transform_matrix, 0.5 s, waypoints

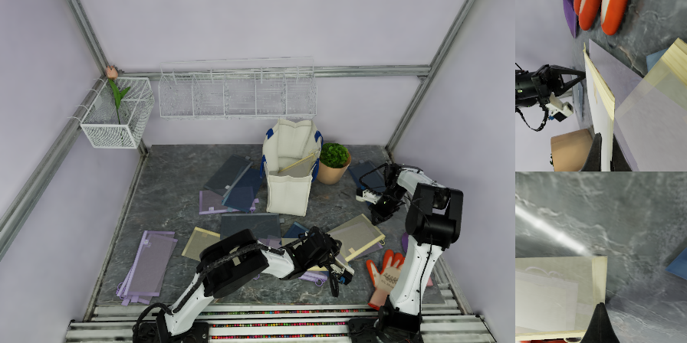R 355 -383 16, -17 13 -98, 50 -84 -20, 0. L 254 -213 54, 45 -77 -45, -22 40 -89, 7. Camera -109 70 900, 63 -2 -78, -2 -100 0
right matrix: 0.846 0.504 -0.172 0.355 0.527 -0.840 0.131 -0.383 -0.079 -0.202 -0.976 0.016; gripper: 0.000
left matrix: -0.867 -0.220 0.447 0.254 -0.498 0.396 -0.772 -0.213 -0.007 -0.891 -0.453 0.054; gripper: 0.007

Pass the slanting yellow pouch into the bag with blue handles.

right matrix: 0.881 0.456 -0.121 0.373 0.472 -0.863 0.180 -0.402 -0.022 -0.216 -0.976 0.087; gripper: 0.040
left matrix: -0.867 -0.195 0.459 0.256 -0.499 0.352 -0.792 -0.219 -0.007 -0.915 -0.403 0.100; gripper: 0.000
